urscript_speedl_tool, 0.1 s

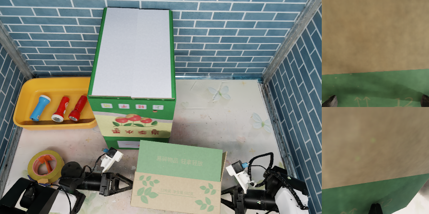R 213 806 161, -87 48 16, 49 74 46, 0. L -65 807 194, 100 1 -8, -1 -96 -29, 92. Camera 963, 3 85 52, 100 -4 0

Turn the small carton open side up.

speedl(in_tool([-0.008, 0.019, 0.007, 0.02, -0.03, 0.00]), a=5) # right
rq_move(255) # right
speedl(in_tool([-0.009, -0.014, -0.004, 0.04, -0.12, 0.67]), a=5) # left
rq_move(2) # left
